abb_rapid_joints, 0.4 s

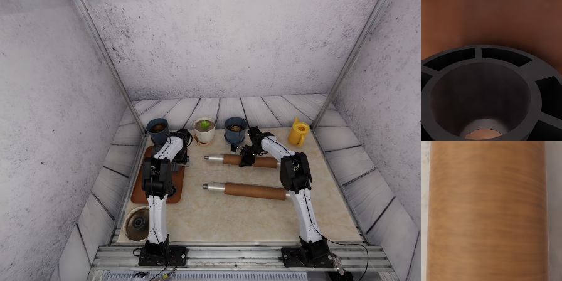R joints 18 141 118 -55 -28 -63, 478 -74 28, 4 50 -87, 99 -12 -2, 60. L joints -9 129 106 -69 -21 -14, 436 305 60, 4 37 -93, 12 -93 -36, 87. Camera -123 50 924, 65 5 -76, 1 -100 -5
T_ROB_R: MoveAbsJ [17.5,141.4,118.4,-55.3,-27.7,-62.5], vmax, fine, tool0;
T_ROB_R: g_MoveTo 59.9;
T_ROB_L: MoveAbsJ [-8.8,128.6,106.1,-68.8,-20.8,-14.1], vmax, fine, tool0;
T_ROB_L: g_MoveTo 86.6;

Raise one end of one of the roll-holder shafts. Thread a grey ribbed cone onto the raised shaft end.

T_ROB_R: MoveAbsJ [17.3,141.5,118.5,-55.3,-27.5,-63.0], vmax, fine, tool0;
T_ROB_R: g_MoveTo 19.3;
T_ROB_L: MoveAbsJ [-8.7,129.3,106.2,-68.9,-22.2,-14.0], vmax, fine, tool0;
T_ROB_L: g_MoveTo 87.2;
